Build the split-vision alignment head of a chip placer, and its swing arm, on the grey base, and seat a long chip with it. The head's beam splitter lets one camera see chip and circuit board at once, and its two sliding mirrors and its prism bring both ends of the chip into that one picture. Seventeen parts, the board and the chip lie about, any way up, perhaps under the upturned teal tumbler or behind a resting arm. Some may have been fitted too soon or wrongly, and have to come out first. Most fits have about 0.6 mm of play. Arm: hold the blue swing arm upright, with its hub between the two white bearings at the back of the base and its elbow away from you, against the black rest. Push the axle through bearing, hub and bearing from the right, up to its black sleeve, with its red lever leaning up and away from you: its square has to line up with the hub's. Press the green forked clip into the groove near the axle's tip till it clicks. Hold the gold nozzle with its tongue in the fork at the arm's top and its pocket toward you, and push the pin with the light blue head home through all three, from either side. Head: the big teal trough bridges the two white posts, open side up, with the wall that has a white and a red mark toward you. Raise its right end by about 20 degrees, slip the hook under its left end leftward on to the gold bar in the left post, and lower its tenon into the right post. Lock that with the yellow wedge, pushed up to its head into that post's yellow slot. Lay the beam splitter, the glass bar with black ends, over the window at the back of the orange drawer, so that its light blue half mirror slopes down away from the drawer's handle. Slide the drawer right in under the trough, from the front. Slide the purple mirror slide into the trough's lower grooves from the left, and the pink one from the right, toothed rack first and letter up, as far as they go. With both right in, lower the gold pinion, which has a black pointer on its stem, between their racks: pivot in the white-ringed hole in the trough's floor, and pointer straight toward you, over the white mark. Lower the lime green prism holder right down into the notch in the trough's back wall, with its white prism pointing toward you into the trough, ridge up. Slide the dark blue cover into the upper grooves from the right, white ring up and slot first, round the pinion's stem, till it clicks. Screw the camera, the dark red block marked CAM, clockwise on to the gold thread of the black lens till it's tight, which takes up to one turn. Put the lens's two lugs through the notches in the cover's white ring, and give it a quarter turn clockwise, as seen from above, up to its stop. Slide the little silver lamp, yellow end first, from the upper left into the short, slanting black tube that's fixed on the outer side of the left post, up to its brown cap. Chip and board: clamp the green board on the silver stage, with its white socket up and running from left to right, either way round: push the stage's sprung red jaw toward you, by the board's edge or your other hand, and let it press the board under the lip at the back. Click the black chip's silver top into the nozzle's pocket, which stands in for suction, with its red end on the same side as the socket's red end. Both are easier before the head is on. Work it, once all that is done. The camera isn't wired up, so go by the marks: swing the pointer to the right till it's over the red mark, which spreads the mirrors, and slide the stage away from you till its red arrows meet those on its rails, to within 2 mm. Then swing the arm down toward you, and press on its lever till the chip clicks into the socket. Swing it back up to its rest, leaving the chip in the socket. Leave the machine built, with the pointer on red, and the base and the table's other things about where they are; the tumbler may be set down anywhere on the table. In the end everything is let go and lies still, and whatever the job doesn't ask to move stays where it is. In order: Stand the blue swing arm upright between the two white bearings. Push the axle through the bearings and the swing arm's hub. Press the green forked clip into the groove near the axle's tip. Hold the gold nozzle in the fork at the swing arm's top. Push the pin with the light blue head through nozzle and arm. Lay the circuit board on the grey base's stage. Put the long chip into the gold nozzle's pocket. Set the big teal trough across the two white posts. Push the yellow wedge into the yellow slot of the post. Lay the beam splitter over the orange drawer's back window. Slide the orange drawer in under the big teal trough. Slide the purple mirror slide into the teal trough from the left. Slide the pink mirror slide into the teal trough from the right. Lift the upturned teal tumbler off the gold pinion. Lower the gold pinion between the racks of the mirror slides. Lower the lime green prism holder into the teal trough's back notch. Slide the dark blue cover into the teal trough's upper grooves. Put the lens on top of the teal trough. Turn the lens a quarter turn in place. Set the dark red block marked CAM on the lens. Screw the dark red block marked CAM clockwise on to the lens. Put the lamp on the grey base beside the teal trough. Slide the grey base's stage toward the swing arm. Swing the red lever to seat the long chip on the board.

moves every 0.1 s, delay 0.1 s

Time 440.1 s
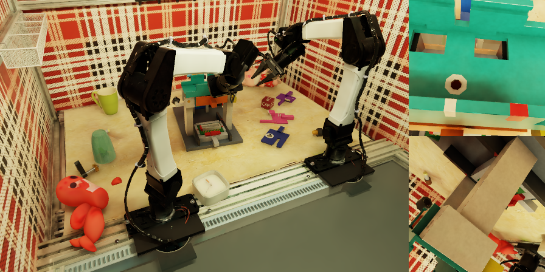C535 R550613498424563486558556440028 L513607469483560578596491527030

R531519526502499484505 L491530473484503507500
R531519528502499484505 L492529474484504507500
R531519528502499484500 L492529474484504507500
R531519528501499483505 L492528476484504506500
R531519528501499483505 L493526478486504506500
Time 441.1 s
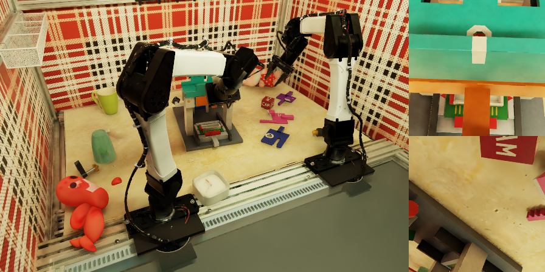C535 R573626526451587494572537442043 L510614462481569570597501526030

R533520528500501483500
R533519527500501483500 L500498501
R533519527499501483500 L500498502
R534519528499501483500 L500498502
R534520527499501483500 L501498502
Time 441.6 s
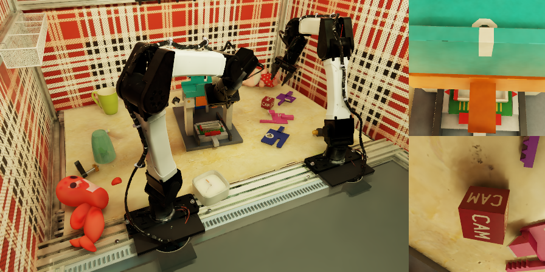C535 R584633540467594499576526441048 L510615462480570569597502526030

R534520526499501483500 L501498502
R534519526499501483500 L500498502
R532518524499501483500 L501498502
R526515515498501486500 L500498502
R523513510497501488500 L501498502
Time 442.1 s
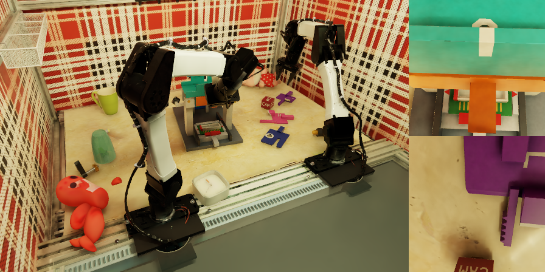C535 R593638552481598503578516440048 L510615462480570569597502526030

R521511508496500489500 L501498502
R520511509497500490500 L501498502
R519512506496500491500 L500498502
R517512501495501492500 L500498502
R514509501496501493500 L500498502
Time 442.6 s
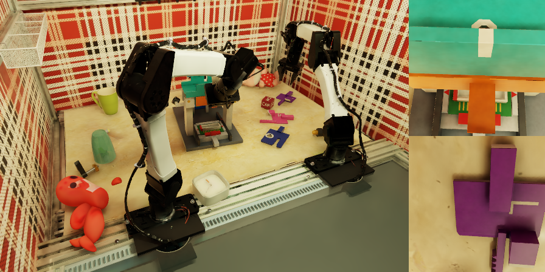C535 R598641558490599504579510439048 L510615462481570569597501526029

R513508500496500493500
R512508499496500493500
R512509500496500493500
R512510499496501494500
R511509497496501495500
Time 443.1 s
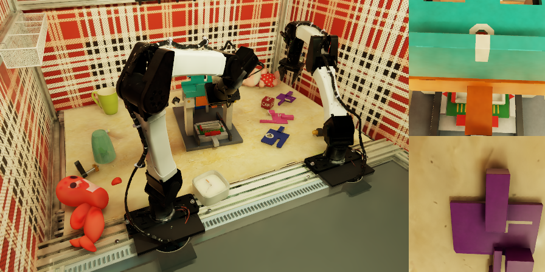C535 R600642561495600505579507439048 L510614462481569570597500526029

R510507494496501496500
R508506494496500496500
R507506494496500496500
R506506494496500496500
R506506494496500497500
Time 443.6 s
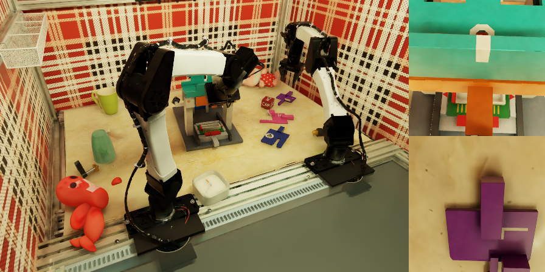C535 R602643561496600504579505439048 L510614462481569570597501526029

R505505495497500497500
R503504497498500498500
R502502498
R501502499
R500502499
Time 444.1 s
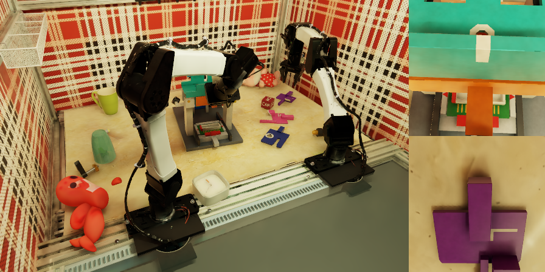C535 R603644560499600502579502438048 L510614462481569570597501526029

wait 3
R500508499
R501515499
R501519501
R500509508505500501500
R499496514509500501500
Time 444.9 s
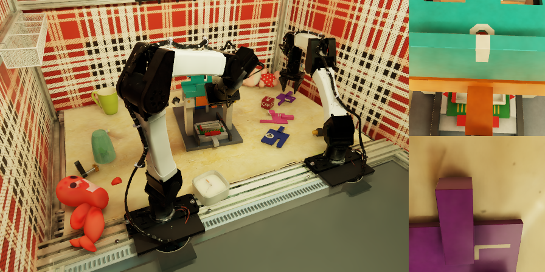C535 R604655556500600492579495439048 L510614462481569570597501526029

R498492514509500501500
R498493512508500501500
R499493510507500501500
R499491509507500501500
R498490509507500501500
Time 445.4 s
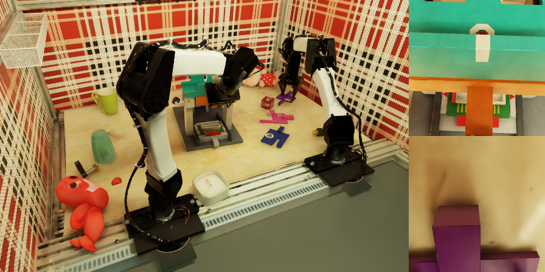C535 R604660558500600494579496439048 L510614462481569570597501526029

R498490509507500501500
R498493509507500501500
R498496509506500501500
R498497509506500501500
R499497508505500501500
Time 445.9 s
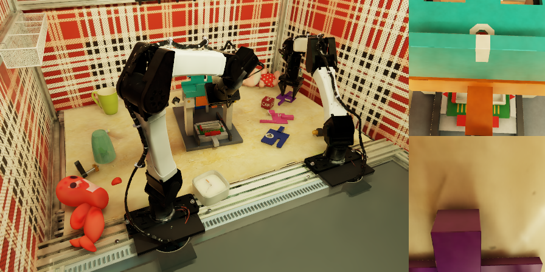C535 R604660558500600495579497439048 L510614462481569570597501526029

R498497508505500501500
R498497508505500501500
R498497507505500501500
R498497507505500501500
R498497507504500501500
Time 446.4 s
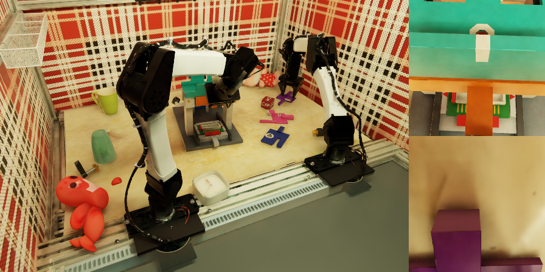C535 R604660558500600496579498439048 L510614462481569570597501526029

R498496507504500501500
R499497505
R499496499
R499496497
R499496497
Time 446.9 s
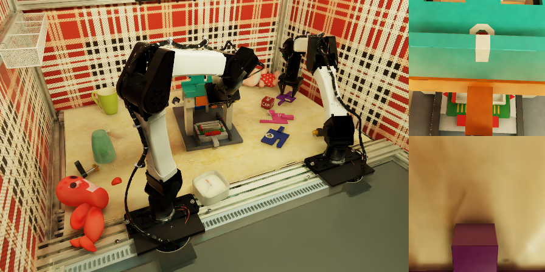C535 R604660560499600501579501439048 L510614462481569570597501526029

R499496498
R499496498
R499496498
R499496498
R500497498
R500497499
R500497499
R500497499
R501497500
R501497501
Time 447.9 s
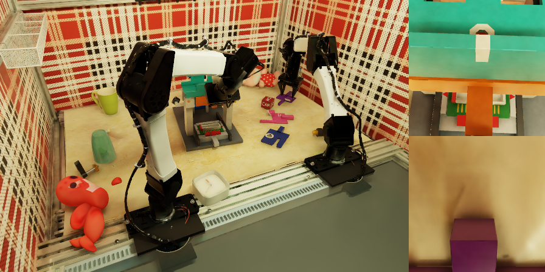C535 R603660560499600500579501439048 L510614462481569570597501526029

R501498501
hold
hold
hold
R500499501500500500460
R500499501500500500460
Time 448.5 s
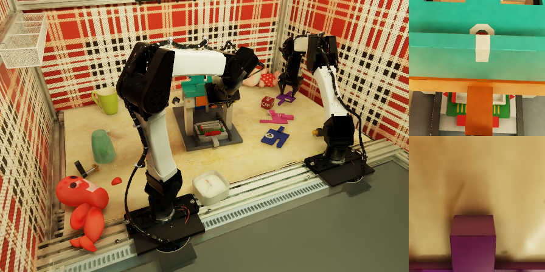C535 R603660559499600500579501439038 L510614462481569570597501526029

R500499501500500500471
R500500502500500500484
R500500502501500500484
R500501502500500500484
R501503500
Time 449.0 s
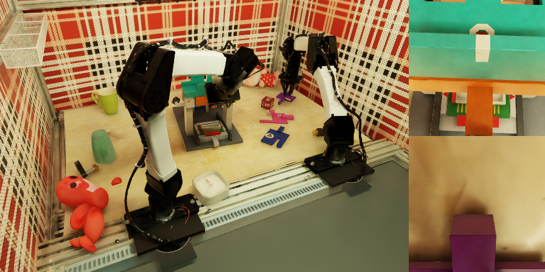C535 R603659560499600500579501439017 L510614462481569570597501526029

R500503500
R501504499
R500504499
R500504499
R500504499
R500504499
R500504499
R500504499
R500504499
R500504499
R500504499
R500504499
R500503499
R500502500
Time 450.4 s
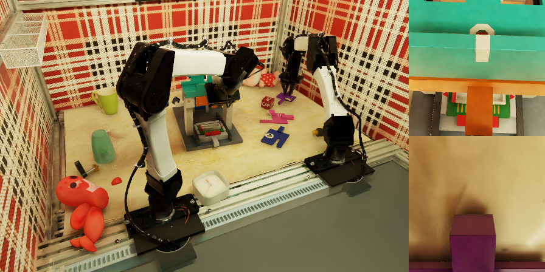C535 R603659560499600500579501439017 L510614462481569570597501526029

hold
hold
hold
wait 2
R497485498501499500490 L499495499498505494500
R494471496502497500490 L498490498496510488500
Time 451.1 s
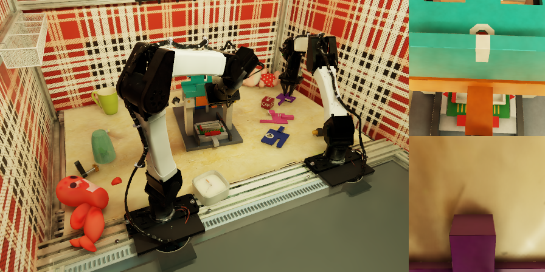C535 R603659560499600500579501439017 L510614462481569569597501525029

R490459489503493501490 L499486496496513484500
R486449484506490502490 L502482495497514483500
R483441480508487502490 L509485494496516483500
R479437478509486503490 L511489494495516484500
R477440480510485504490 L511489495495516483500
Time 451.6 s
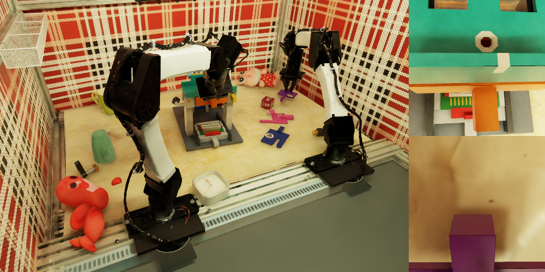C535 R601647554498600502585503447018 L507610461500576565598486516029

R478448477508485504490 L510485494497517483500
R479452475507485504490 L510481494497517482500
R479452474507485504490 L511479493498517482500
R478451474508485504490 L512478493498517482500
R478449473508484504490 L513476493499517482500
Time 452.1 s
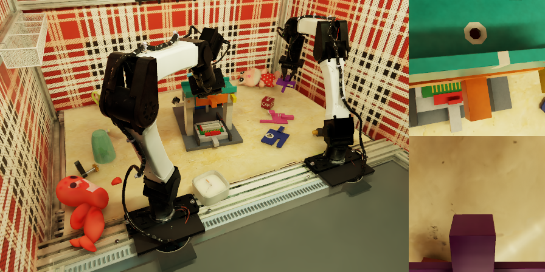C535 R595633548495600508592508461018 L507608461520579559596471506029

R479450472508484504490 L512473493499517482500
R479451472508485504490 L512472492500518482500
R479453470507485504490 L512472492500518482500
R479454469507485504490 L512473491500518482500
R478455468507485505490 L513474491499518482500
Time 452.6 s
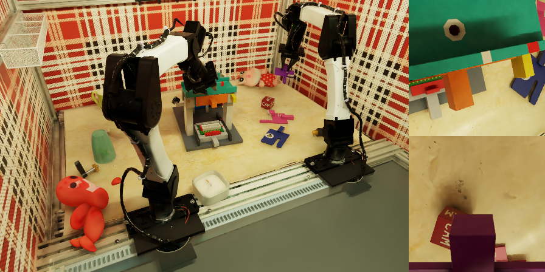C535 R588617539490598515597513478018 L506604460540576551589455497029

R477457466507484505490 L513475491499518481500
R475459464508484505490 L513477492498518481500
R474462462508484505490 L512478491498518481500
R472469459508485505490 L512476491498518481500
R472476458507485505490 L511475490499518481500
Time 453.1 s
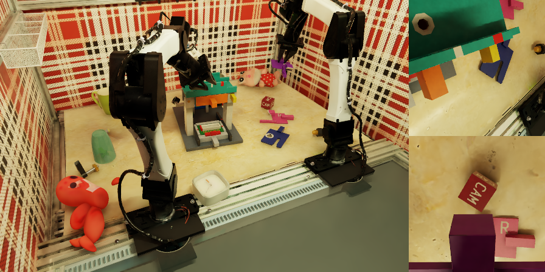C535 R579603527483597519599517500018 L507598459561569538578438488029

R471481458507486505490 L511474489499517481500
R470484460508486506490 L510475489499517481500
R470487462509486506490 L510474488499517481500
R470488463510486507490 L509474489499517480500
R469488465511487507490 L509478489500514484500
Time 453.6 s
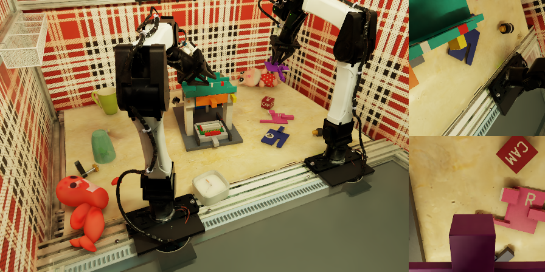C535 R568601509478596519596518519018 L507593458576560524564425482029

R469489466511487508490 L509482490502510487500
R469489467511488508490 L508484491503507491500
R470489467511489508490 L507485494503505492500
R470489468510490508490 L506486495503504493500
R471490468510490508490 L505486496503503493500
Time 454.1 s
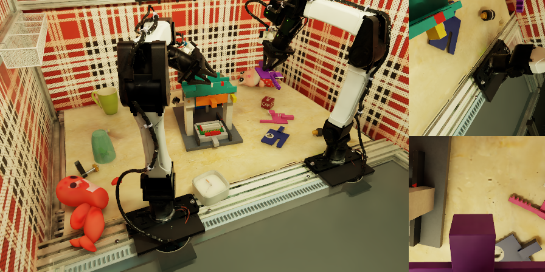C535 R557600495471594520590520539018 L508592456581555519558422479029

R472490469510491508490 L504487497503502494500
R472490468510491508490 L503489498503502496500
R472490468510491508490 L502492499502501498500
R471490469510491509490 L501494499
R472490469510492509490 L500498499
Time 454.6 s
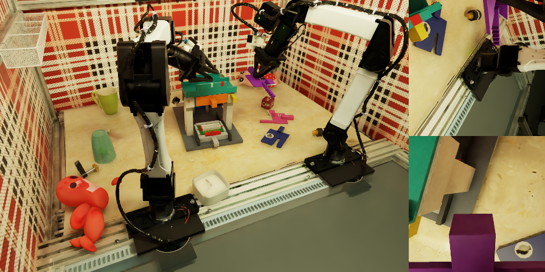C535 R546600479465591520580519557018 L509589456584551518554419476029

R471489470509492510490
R471488469509492510490
R471488470509492510490
R473489471508493510490
R479490481506496510490
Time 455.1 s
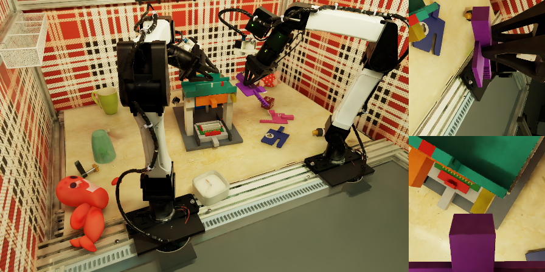C535 R536600464458589520568516572018 L509589456585550518553419476029

R481491486505498509490
R482491488505498508490
R482492487505498508490
R482492488504498508490
R484492492503499508490
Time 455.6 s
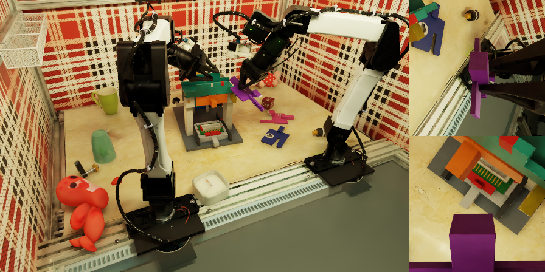C535 R530600456454586520561514578018 L509588455585550518553419476029

R485493493503499507490
R486493494503500507490
R486493493502500507490
R487491494502500507490
R487491494502500508490
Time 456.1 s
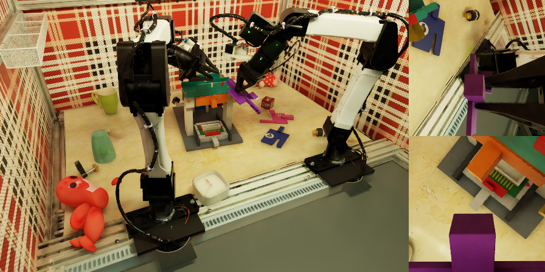C535 R528600453453586520558513581018 L509588455584550518553419476029

R488490496502500508490
R489489498501501508490
R491490500501502507490
R491490500501502507490
R491490500501502507490
R492490500501502507490
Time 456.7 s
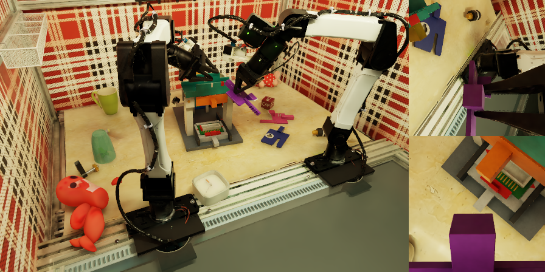C535 R527600452452585520557513581018 L509589456584551518554419476029

R493490500501501507490
R495492501501501505490
R498494501500501503490
R501496500
R502497500
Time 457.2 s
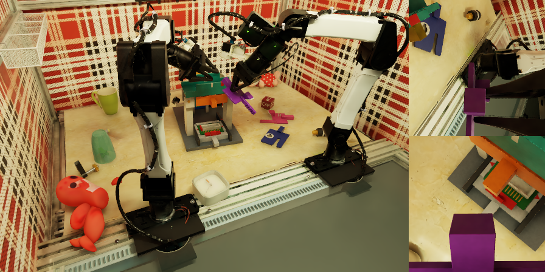C535 R524599452448583522557515581018 L509589456584551518554419476029

R502497500
R502498499
hold
hold
hold
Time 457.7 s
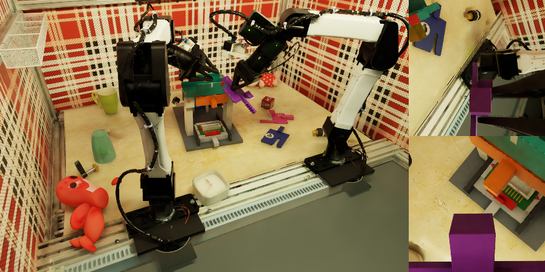C535 R525598452447582522557515581018 L509589456584551518554419476029

hold
L507503500
L513506501500501499500
L517510503
L519511505
L513508507
L511506508
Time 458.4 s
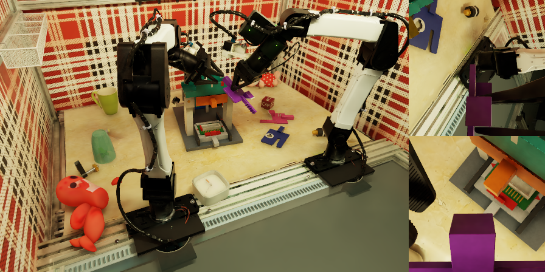C535 R525598452447582522557515581018 L515592455585551516553418477029

L510505507
L511506506
L509505505
L508505505
L508505505
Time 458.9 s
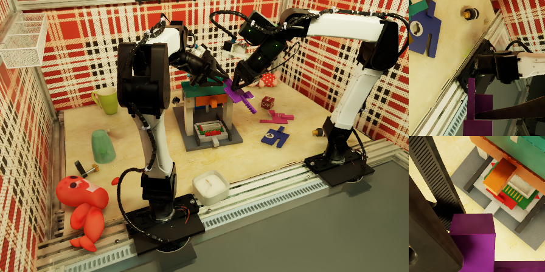C535 R525598452448582522557515581018 L518593456585550517553418477029

L509506504
L509505505
L506504504
L504502504
L502501503
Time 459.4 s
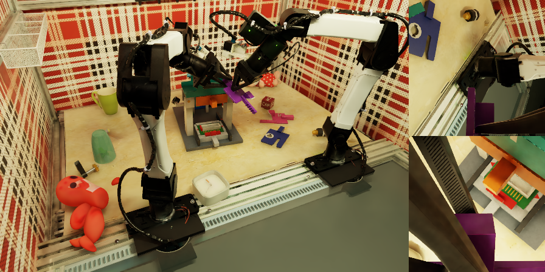C535 R525598452448582522557515581018 L520595457585550517553418478029

L502501502
L502502501
L502502501
L502501501
hold
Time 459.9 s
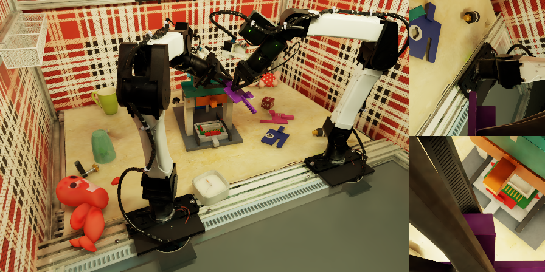C535 R525598452448582522557515581018 L521595458585550518553419477029

hold
hold
L500500500500500500470
L500501499499500500470
L500501499499500500485
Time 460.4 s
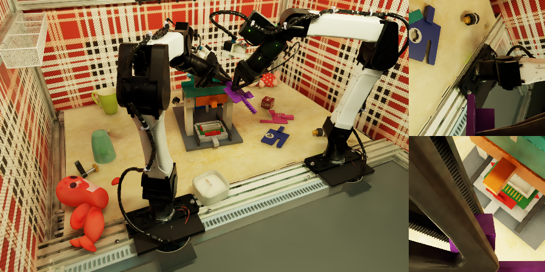C535 R525598452448582522557515581018 L521595458585550518553419476015

L500501499500500500485
L500501499500500500485
hold
hold
hold
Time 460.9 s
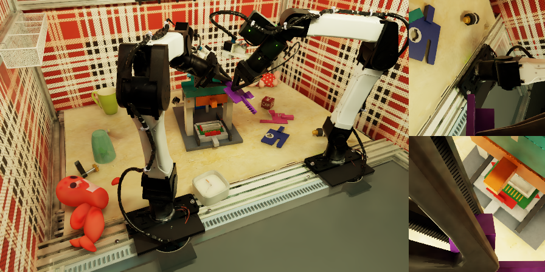C535 R525598452448583522557515581018 L521595458585550518553419477015

hold
R500500501500500501514
R500500501500500501511
R500500501500500501510
hold
L500497501
L500497501
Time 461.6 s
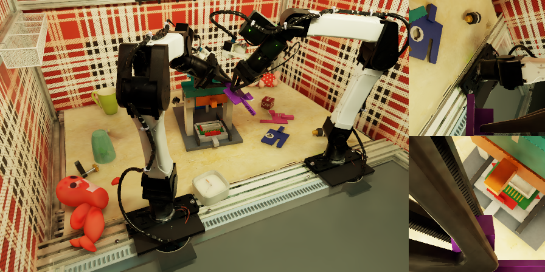C535 R525598452447582522557515581029 L521596458584551518554419477015

L500497501
R500503500 L500497501
R500504499 L500497501
R500503499 L500497501
R500502499 L500497501
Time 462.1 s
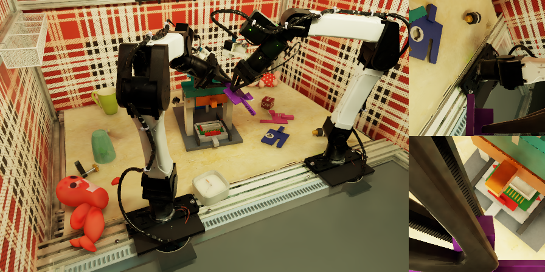C535 R525598452447582522557516581029 L521596458584551518554419477015

L500497500
L500498500
L501499500
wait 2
R504494499
R509488497
R517476494
